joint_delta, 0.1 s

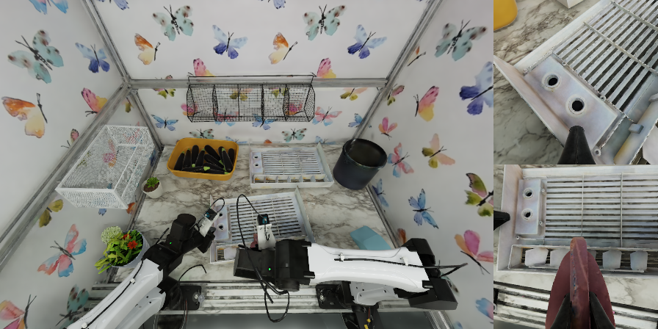R joints 84 88 76 -67 28 72, 113 -9 173, 48 12 -87, 16 -99 -5, 17. L joints -24 45 16 -15 11 11, 213 175 71, 56 -46 -69, -63 -77 0, 0. Camera -53 42 802, 63 0 -77, -1 -100 0

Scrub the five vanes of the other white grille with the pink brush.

R503497495496517505483 L505502500483500505500
